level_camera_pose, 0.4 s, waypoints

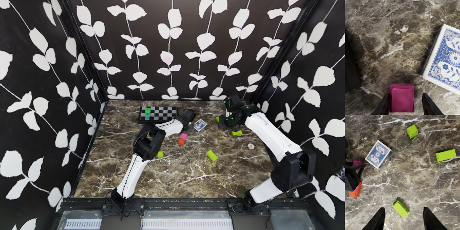R 294 686 493, -1 92 39, 98 9 -19, 51. L 113 856 603, 22 82 53, 92 0 -38, 44. Camera 884, 1 77 64, 100 -2 0
R573672373499592539598509481051 L528714401522582553592500462044

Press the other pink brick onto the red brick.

R573672373498592539598510481052 L528715401522583552592500461044
